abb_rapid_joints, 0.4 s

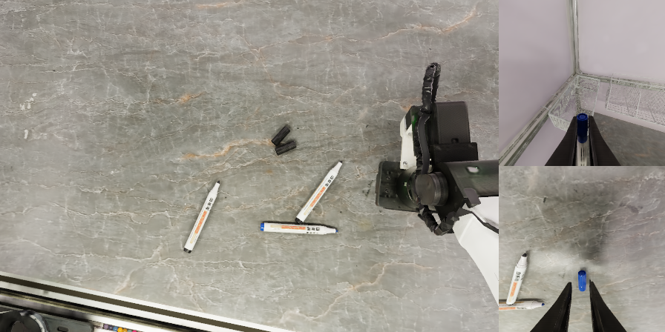R joints 15 107 70 -49 1 10, 337 -212 42, 8 1 -100, 9 -100 -1, 24. L joints 18 93 120 -37 -1 0, 448 452 505, 93 31 -20, 32 -95 -1, 14. Camera 233 9 748, 13 2 -99, 20 -98 1
T_ROB_R: MoveAbsJ [15.3,106.7,70.1,-48.7,0.6,9.5], vmax, fine, tool0;
T_ROB_R: g_MoveTo 24.3;
T_ROB_L: MoveAbsJ [17.7,93.4,119.5,-36.9,-0.8,-0.1], vmax, fine, tool0;
T_ROB_L: g_MoveTo 13.5;

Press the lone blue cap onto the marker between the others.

T_ROB_R: MoveAbsJ [15.5,109.4,69.6,-48.4,0.7,9.2], vmax, fine, tool0;
T_ROB_R: g_MoveTo 24.2;
T_ROB_L: MoveAbsJ [18.4,104.6,134.5,-32.4,-0.7,-0.6], vmax, fine, tool0;
T_ROB_L: g_MoveTo 0.0;
